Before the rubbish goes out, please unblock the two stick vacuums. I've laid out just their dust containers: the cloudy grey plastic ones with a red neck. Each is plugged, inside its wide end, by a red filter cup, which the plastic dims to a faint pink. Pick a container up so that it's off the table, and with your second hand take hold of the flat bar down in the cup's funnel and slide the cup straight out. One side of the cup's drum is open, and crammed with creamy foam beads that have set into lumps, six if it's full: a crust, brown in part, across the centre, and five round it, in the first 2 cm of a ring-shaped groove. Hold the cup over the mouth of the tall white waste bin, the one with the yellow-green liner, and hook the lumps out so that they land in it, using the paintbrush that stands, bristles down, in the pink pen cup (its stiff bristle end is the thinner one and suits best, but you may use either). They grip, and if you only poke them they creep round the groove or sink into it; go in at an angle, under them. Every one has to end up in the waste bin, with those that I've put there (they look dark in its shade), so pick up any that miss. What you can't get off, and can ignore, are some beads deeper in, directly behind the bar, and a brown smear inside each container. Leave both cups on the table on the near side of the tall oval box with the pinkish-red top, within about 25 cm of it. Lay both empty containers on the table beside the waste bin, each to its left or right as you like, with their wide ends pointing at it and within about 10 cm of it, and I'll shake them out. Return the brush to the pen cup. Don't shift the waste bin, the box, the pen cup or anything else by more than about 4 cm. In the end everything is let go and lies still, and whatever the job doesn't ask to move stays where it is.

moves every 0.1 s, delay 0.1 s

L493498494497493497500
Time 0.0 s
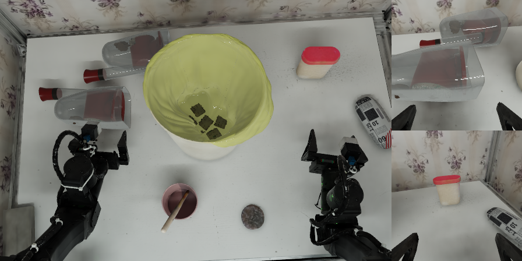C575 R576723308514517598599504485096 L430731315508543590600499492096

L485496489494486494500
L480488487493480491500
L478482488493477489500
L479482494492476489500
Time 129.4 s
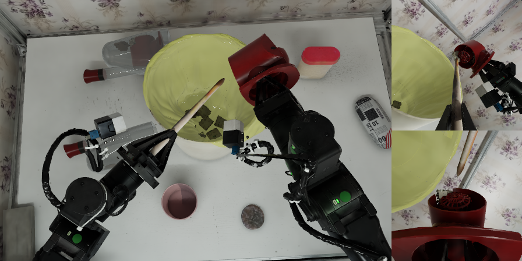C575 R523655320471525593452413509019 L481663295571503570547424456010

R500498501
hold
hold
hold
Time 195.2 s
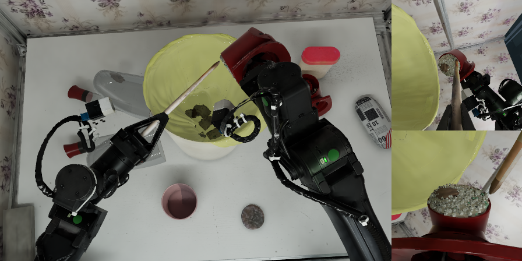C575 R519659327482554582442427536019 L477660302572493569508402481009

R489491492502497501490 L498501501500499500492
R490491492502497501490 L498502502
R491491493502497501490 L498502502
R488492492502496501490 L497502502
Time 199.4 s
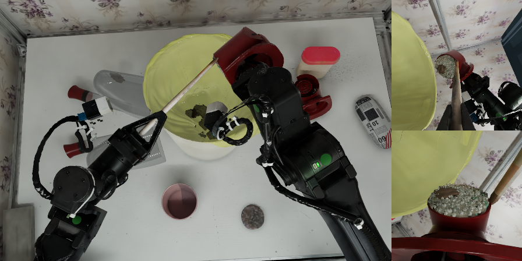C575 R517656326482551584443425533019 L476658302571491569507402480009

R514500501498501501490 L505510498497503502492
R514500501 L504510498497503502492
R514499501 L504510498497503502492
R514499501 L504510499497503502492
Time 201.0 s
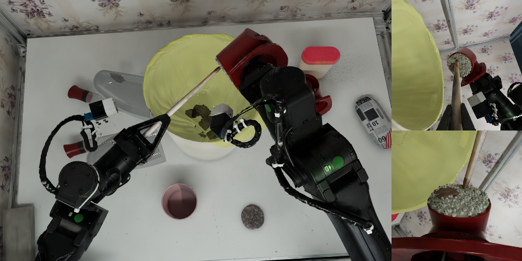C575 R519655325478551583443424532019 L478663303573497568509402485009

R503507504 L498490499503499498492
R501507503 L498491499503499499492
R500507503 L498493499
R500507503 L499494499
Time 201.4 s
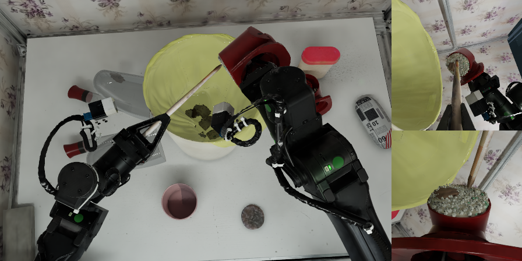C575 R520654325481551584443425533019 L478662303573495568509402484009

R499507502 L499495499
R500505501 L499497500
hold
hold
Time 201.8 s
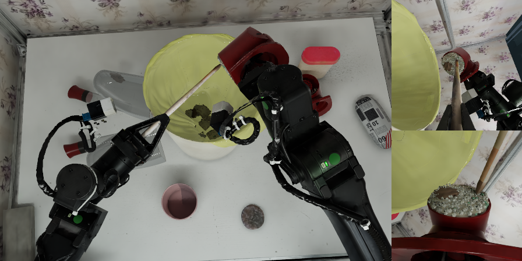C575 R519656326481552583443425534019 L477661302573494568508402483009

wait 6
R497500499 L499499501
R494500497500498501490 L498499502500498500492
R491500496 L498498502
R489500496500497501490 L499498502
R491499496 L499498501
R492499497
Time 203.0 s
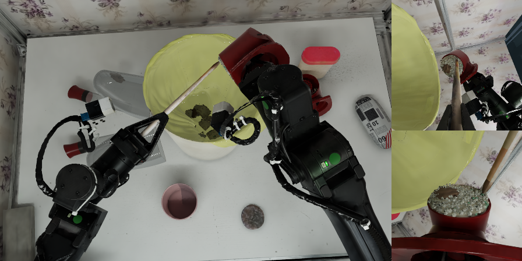C575 R520656326481553583442426534019 L477660303572494569508402482009

R493499497
R493499497
R493499497
R493499497
R494499498
R496499498
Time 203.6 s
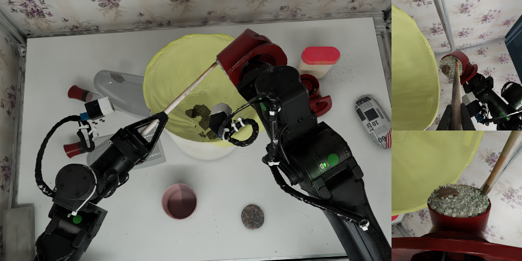C575 R518656325481553583442426534019 L477660303572494569508402482009

hold
hold
hold
hold
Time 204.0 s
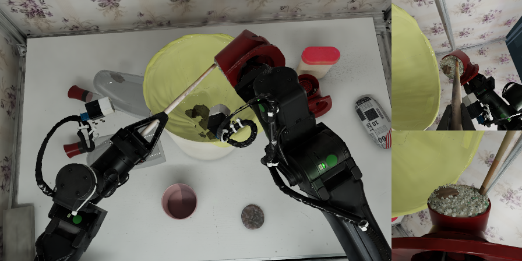C575 R518656325480553583442426533019 L477660303572494569509402483009

hold
R498499499 L500500501
R495499498501499500490 L499500501
R493499497 L499500501501499499492
R491499496501498500490 L499500501
R491498495
R489498494500496500490 L499500501
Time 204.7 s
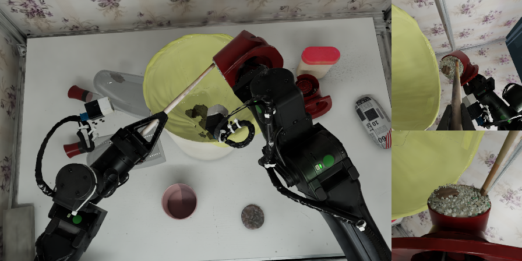C575 R517657325480552583442425533019 L476660303571494570509402483009

R487498492500495500490 L500500501
R485498491500495500490 L499500501501499499492
R485498492500495500490
R486499492499494501490
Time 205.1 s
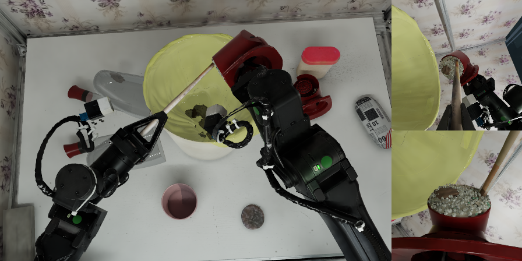C575 R516656325482552584442425533019 L476660303571494570509402483009

R487500492499494501490
R487500492498494500490
R487501492498494500490
R487501492498494500490
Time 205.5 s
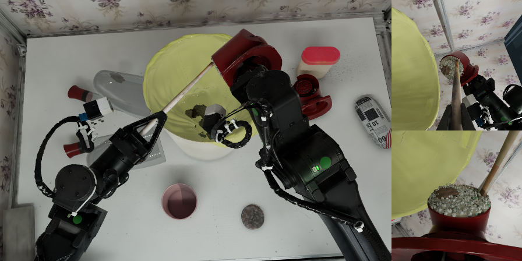C575 R516656325482551584443425533019 L476660303571493570508402482009

R488502492498494500490
R489502492498494500490
R489502493498494500490
R490502493498495500490
R490502494498495500490
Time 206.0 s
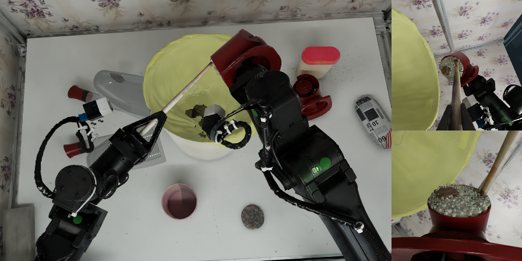C575 R516656325481551584442425532019 L476660303571492570508402481009

R491503494498495500490 L501502501
R493503496499496500490 L501502501
R516498509502506499490 L501502501
R521497513503508499490 L501503501
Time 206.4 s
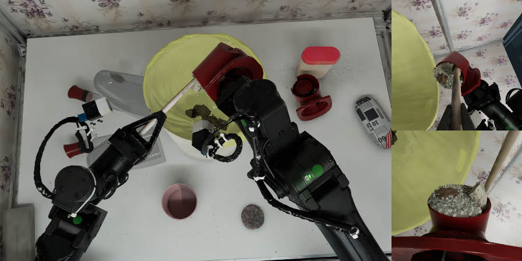C575 R507657319470554579440425529019 L476659303570492571508402481009

R519497511503508499490 L501503501
R519497511503508498490 L501502501
R517496510503507498490
R516494509504507498490
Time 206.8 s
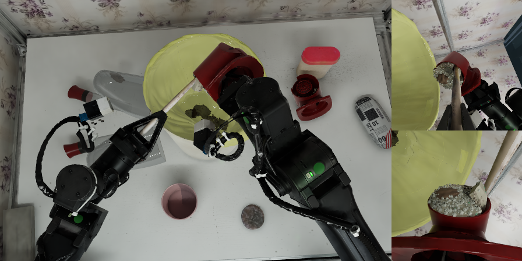C575 R508658320470555578440425529019 L476660303570492571508402481009

R515494509504507499490
R515494508504507499490
R514494508504507499490
R514493507504507499490 L500498498
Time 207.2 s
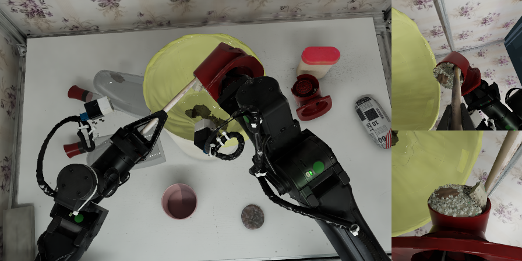C575 R508658320470555578440426529019 L476660304570493571508402482009

R514492506503507499490 L499498499
R498496498 L499497498
R478499489499492503490 L499495498
R474500487498490504490 L499495499
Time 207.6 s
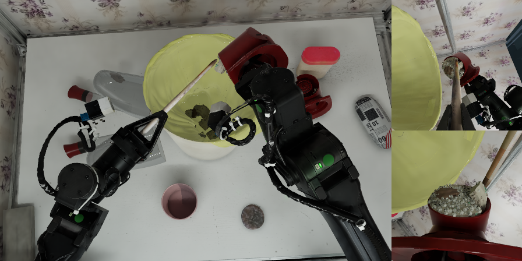C575 R518657326485551584441427534019 L476661304570494571509402483009

R479500490498491504490 L499495499
R488500494498494503490 L500496499
R493501496498496502490 L500497500
R496501497499498501490
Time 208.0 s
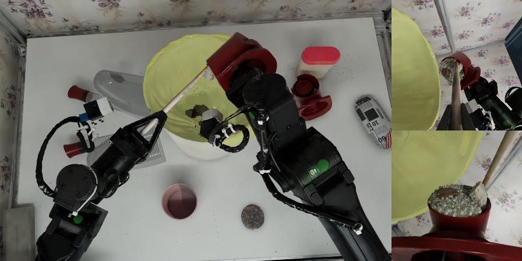C575 R513656323478551583441426531019 L476660303570493571508402482009

R498500498
hold
hold
hold
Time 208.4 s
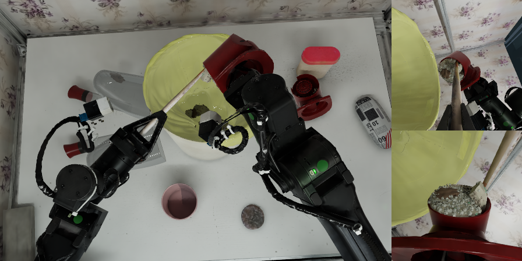C575 R512657323476552582441425530019 L476660303570493571508402482009

hold
hold
hold
hold
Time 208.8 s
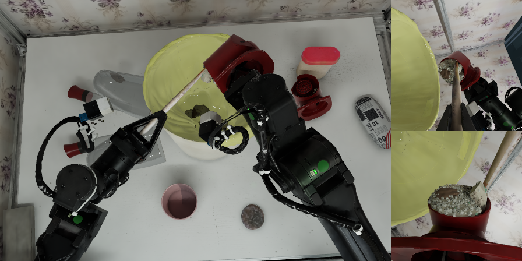C575 R512656323476552582441425530019 L476660303570493571508402482009

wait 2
L500501501498498502492
R499500500 L501501503496497503492
R497500499 L502500502494496504492
R496501498500499500490 L501500503492494505492
R494503497 L501501502492493506492
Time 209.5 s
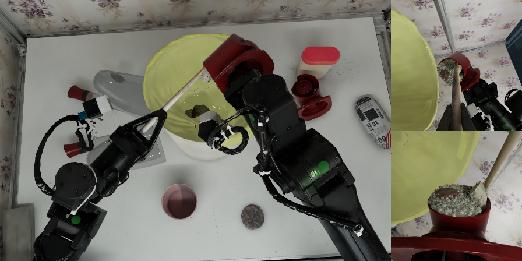C575 R512656322476551582441425530019 L477658304570495572509402485009

R494503497499498499490 L500502502492493507492
R493504497 L498503501492493508492
R492504496499498499490 L497503500492492509492
R492505496499497499490 L496505499492492509492
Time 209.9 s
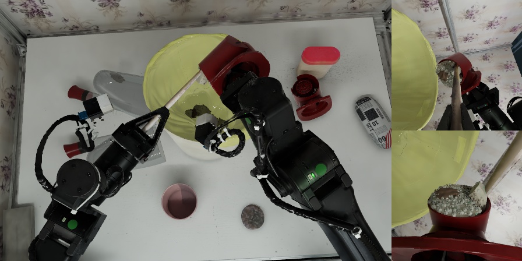C575 R510655321474551582441424528019 L478655303567502574513401491009

R492505496499497499490 L495507498492491510492
R495505498 L495507498494493508492
R496506498 L495507499496495507492
R498505499 L495509500497497506492
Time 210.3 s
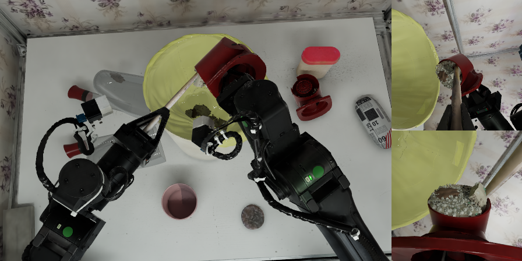C575 R508655320473551582441424528019 L478653302563509577518402497009

R499505500 L495511500497497505492
R500506500 L496513500497497505492
R501506501499499497490 L496514500496497505492
R502505501 L495515500496497505492
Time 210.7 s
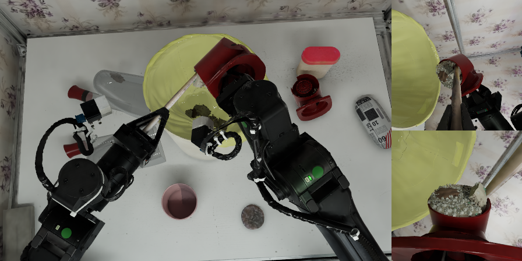C575 R508655320473551582441424528019 L478653302562511578519402498009

R502505502 L496514499496498505492
R502504503500500498490 L497514499496498505492
R503503503 L497514499496499505492
R504503504 L498512499497499504492
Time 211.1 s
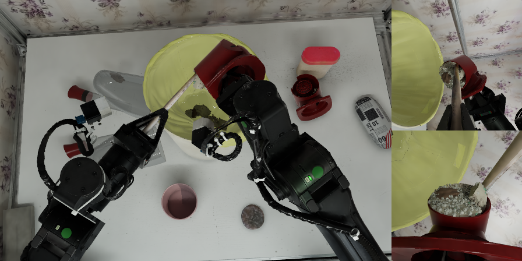C575 R508656320473552581441425528019 L477655302561513578521402501009

R505503505 L498512498497499504492
R505503505500501499490 L499512498497500505492
R505503505 L498513498496499505492
R507503505 L498514498496500505492
R508503506500502499490 L498514498496500505492
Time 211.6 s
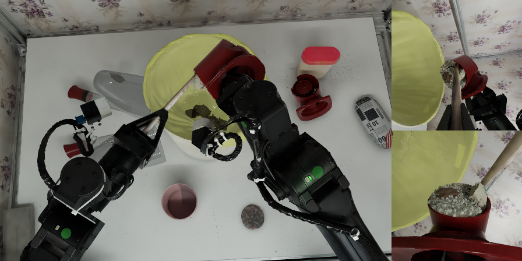C575 R508656320473552581441425528019 L477655302561514578521402501009

R510503507 L499514497496500505492
R512503508500503498490 L500514497496501505492
R516502510500504499490 L500514496496501504492
R517502511501505499490 L500514497496501504492
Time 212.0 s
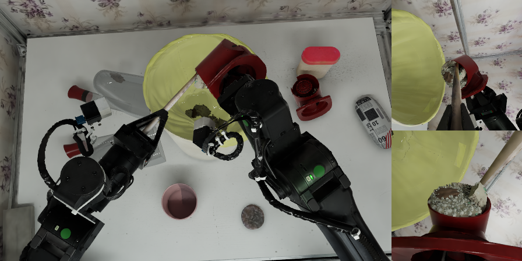C575 R509656320473552581441425529019 L477655302561515578522402502009

R518501511501505499490 L501514496497501504492
R517501511501504499490 L501513496497501504492
R517501510501504499490 L500513497497501504492
R517501510501505499490 L500513497497501504492
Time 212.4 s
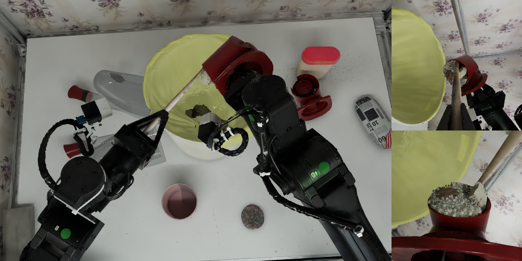C575 R512656322475552582442425531019 L477656302561516577522402502009

R515501509501504499490 L500512497498501504492
R514501509501504499490 L501511497498501503492
R513501508501503499490 L500509497498501503492
R510501507501503499490 L501508498
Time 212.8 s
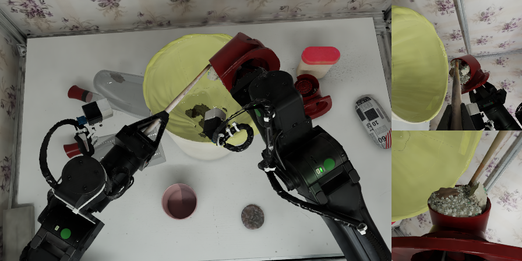C575 R515656324478552582443425532019 L477657302561517577523403503009

R507501506 L501506498
R506501505 L501504499
R506501505 L500503499
R506501505
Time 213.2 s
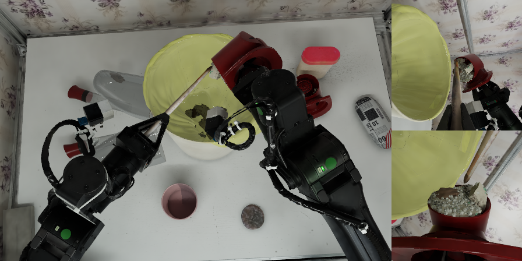C575 R516656324478552582443425533019 L477658301561520576525403505009

R505501505
R504502504
R501503502
R500504501
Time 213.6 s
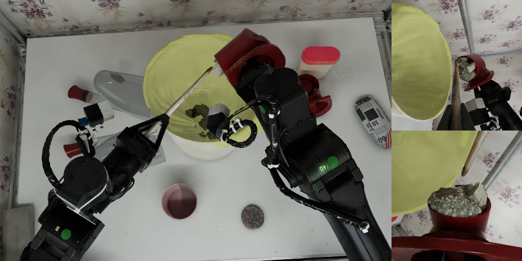C575 R518656325480551583443424533019 L477659301561520576525403505009

R500502500
hold
hold
hold
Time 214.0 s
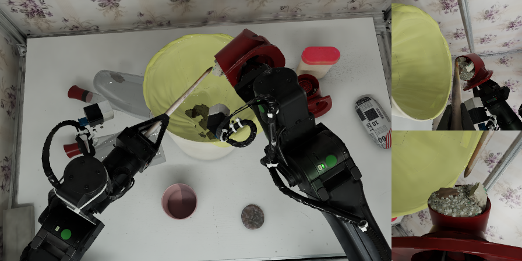C575 R518656325480552583443425533019 L477659301561520576525403505009

R498498503502497502490 L496497499499504498492
R495496506504494504490 L492495498498508496492
R496497508505491506490 L486490496496510495492
R495495508505490507490 L484487495495509495492
R494494505505491506490 L490487492495509495492
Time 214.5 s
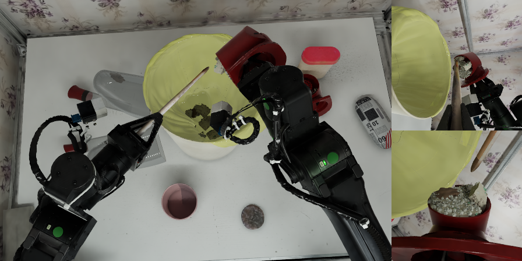C575 R519657327477550584443423530019 L474658302565520574523403505009

R493491504506491506490 L497481491497509494492
R492492502505491505490 L500480491497508494492
R494493502505492505490 L500479493498506494492
R495494502504493505490 L499481494498504495492
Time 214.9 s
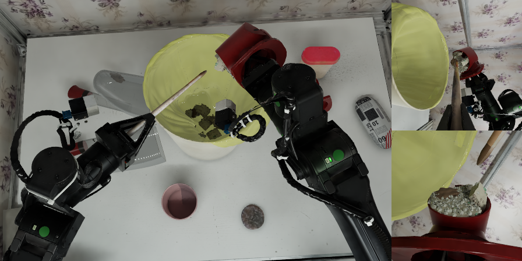C575 R519657329470546584445420524019 L471655300570519569520402507009

R494495501503494504490 L499486496498503496492
R496496501503494504490 L501487498497503496492
R498498501503494504490 L502486500498504495492
R501501501503493504490 L503485502498505495492
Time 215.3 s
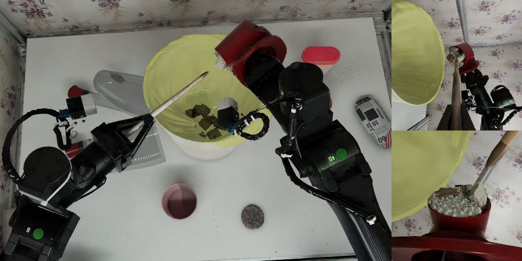C575 R519657330466543584447418520019 L471652299573518566518402507009

R500499501503494503490 L504488503498504495492
R497496500503494503490 L504492504498503496492
R494493498503495502490 L503494503498502497492
R493494497502496502490 L502494503499501498492
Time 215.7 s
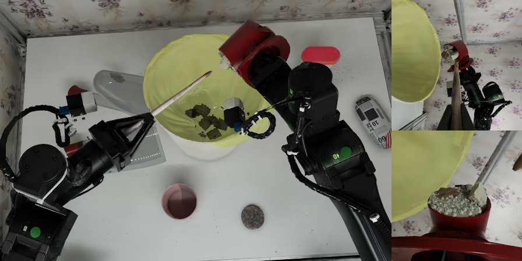C575 R521659331464541584447417518019 L472650299575516564515401507009

R495495497502497502490 L501494504
R495496498501497502490 L501494504
R495498498501497501490 L501494504
R497498499 L501496503
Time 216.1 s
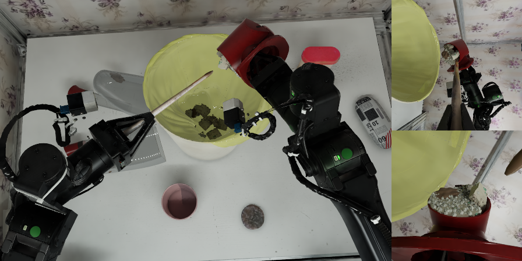C575 R520658331461539583448416516019 L472649299576516564515401507009

R498499499 L500498502
hold
hold
hold
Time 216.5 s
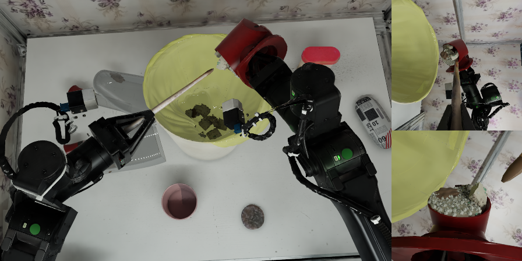C575 R519657331460539583448416514019 L472648299576516563514401508009

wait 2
R496501499499499500490 L499498501
R492501497 L499497502501499499492
R490501496499498500490 L499498502
R487500495499497500490
R488501495 L499501501500499500492
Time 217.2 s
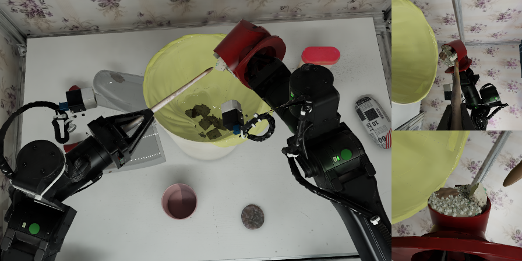C575 R518657330459539583448416514019 L472648300576515563513401508009

R489501496 L499503501
R491501496499498500490 L499504501499499501492
R492501497 L498505501
R493501497 L498507501498499501492
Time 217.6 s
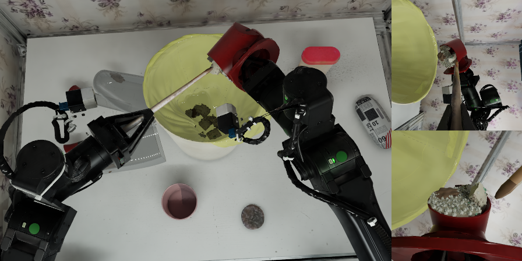C575 R516657329457539582448416512019 L472648300576515563513401508009

R493501497 L498508501497498502492
R493500497499499500490 L498510501496498502492
R494501498 L498511500496498502492
R495501498 L498510500496498502492
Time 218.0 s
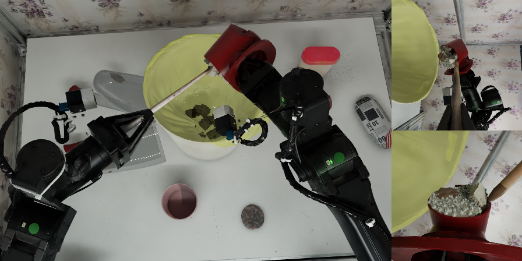C575 R514657328456539581448416512019 L472649300576516563513401509009

R495501498499499500490 L498510501496498502492
R495501498 L498511500496498502492
R495501498 L498511500496498502492
R495501498 L498511500496498502492
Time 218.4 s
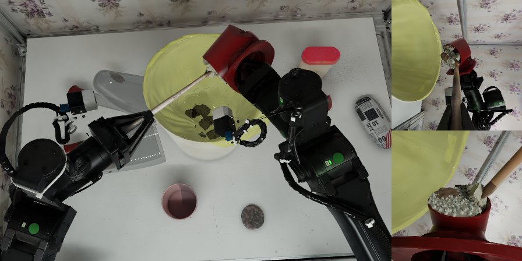C575 R513657328456539581448416511019 L472650300575519563514402512009

R495501498 L498512500496498502492
R496501499 L497513500495498503492
R497501499 L497514500494498503492
R500500500 L497515499494498503492
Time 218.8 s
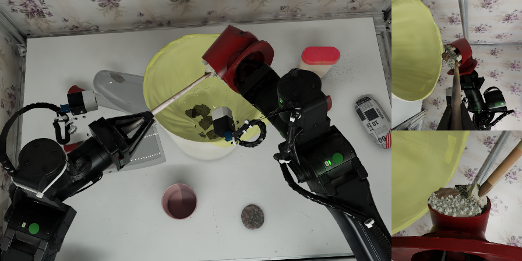C575 R513657328456539581448416511019 L472651299575520563515402513009

R502500501499501500490 L498513500495498503492
R510503504497507496490 L499508505500496499492
R517507506495514491490 L500504509503493496492
R521505506494518487490 L504506512506491493492
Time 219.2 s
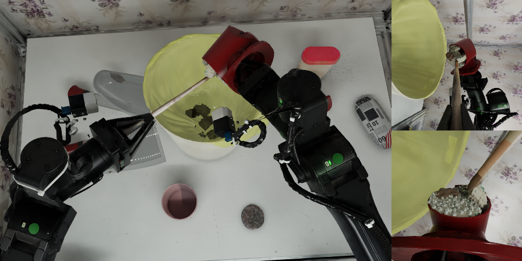C575 R514657327457540581447416513019 L471653300575522563515402516009

R521508508493521485490 L507508512507490491492
R517514507492518486490 L509505508507492491492
R514518506492515487490 L508499505507494492492
R512518505493512490490 L505494503506494493492
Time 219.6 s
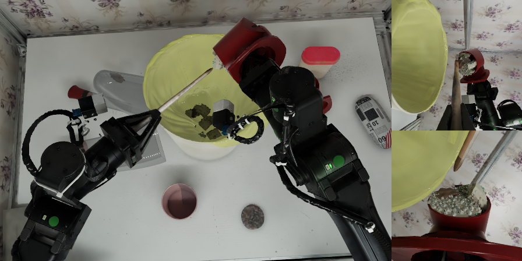C575 R518653328474543586441422521019 L474658303571516568508401515009

R510515505494510491490 L505496502505495494492
R508512504496508493490 L505502501503496495492
R506510505496508493490 L505506501502496496492
R505510504496507493490 L505508502502497497492
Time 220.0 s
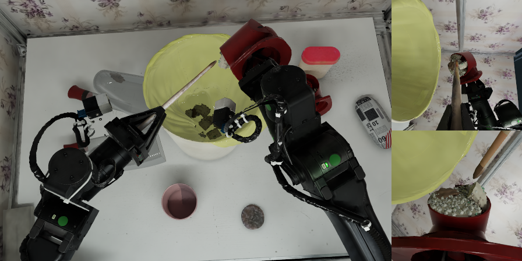C575 R520653328483546587438426527019 L476657304570509570503401511009

R503509505497506494490 L504507501501497498492
R503512504496505496490 L502506501501497499492
R503513505496504496490 L501506501
R502512505496504497490 L500508501
